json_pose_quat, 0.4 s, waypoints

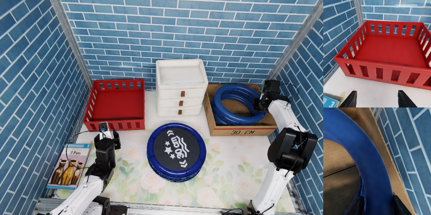R 535 -476 159, 46 -43 -77, -31 -90 32, 35. L 317 332 162, 91 30 -30, 31 -95 -4, 50. Camera -76 72 885, 62 1 -79, 5 -100 3
{"right": {"position": [0.535, -0.476, 0.159], "rotation": [0.201, 0.935, -0.107, 0.271], "gripper": 0.035}, "left": {"position": [0.317, 0.332, 0.162], "rotation": [0.106, -0.797, -0.114, -0.583], "gripper": 0.050}}

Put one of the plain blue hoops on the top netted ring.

{"right": {"position": [0.408, -0.397, 0.189], "rotation": [0.186, 0.935, -0.063, 0.295], "gripper": 0.024}, "left": {"position": [0.296, 0.256, 0.181], "rotation": [0.083, -0.877, -0.085, -0.465]}}
